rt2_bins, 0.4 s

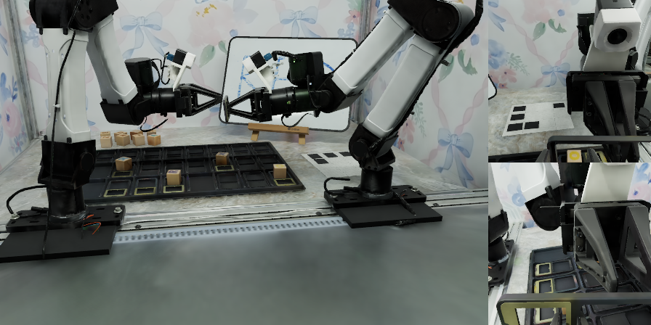R 169 -26 183, 17 98 -13, 98 -17 -5, 11. L 219 3 197, -14 -99 5, -99 15 3, 27. Camera -756 90 373, 93 -15 -32, -16 -99 0

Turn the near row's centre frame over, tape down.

0 128 129 129 128 128 128 255 127 126 128 128 128 128 182
